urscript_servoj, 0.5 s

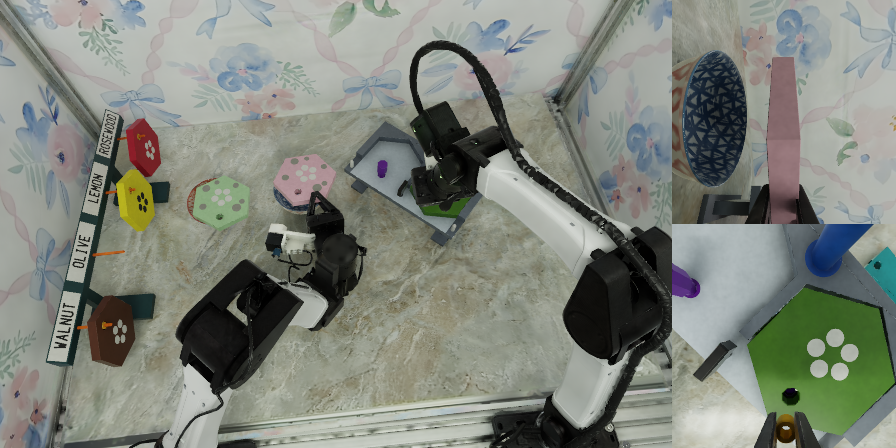R joints 23 111 97 -56 10 17, 427 -160 141, 36 -3 -93, 4 -100 5, 12. L joints -43 126 57 66 -54 -91, 449 65 115, 98 18 -6, 6 -2 100, 15. Camera 3 52 853, 47 -2 -88, -9 -100 -2
servoj([0.4013, 1.9436, 1.6978, -0.9721, 0.1665, 0.3035]) # right
rq_move(221) # right
servoj([-0.7462, 2.2051, 0.9930, 1.1526, -0.9453, -1.5889]) # left
rq_move(214) # left

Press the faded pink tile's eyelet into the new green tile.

servoj([0.4030, 1.9367, 1.6947, -0.9730, 0.1738, 0.3111]) # right
rq_move(255) # right
servoj([-0.7516, 2.2533, 1.0296, 1.1806, -0.9944, -1.5904]) # left
rq_move(255) # left
